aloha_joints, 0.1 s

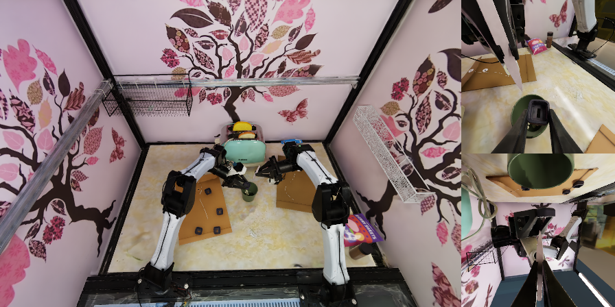R joints 13 137 123 -79 -78 89, 413 -42 203, -22 95 -22, -97 -22 1, 9. L joints -17 138 115 -67 68 90, 396 18 131, -27 -88 -38, -96 29 0, 30. Camera -85 39 907, 65 5 -76, 8 -100 0
[-0.294, 2.406, 2.006, -1.171, 1.193, 1.563, 0.33, 0.223, 2.390, 2.154, -1.371, -1.356, 1.548, 0.10]

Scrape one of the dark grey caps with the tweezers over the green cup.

[-0.304, 2.427, 2.035, -1.170, 1.212, 1.547, 0.22, 0.246, 2.382, 2.145, -1.357, -1.356, 1.558, 0.00]
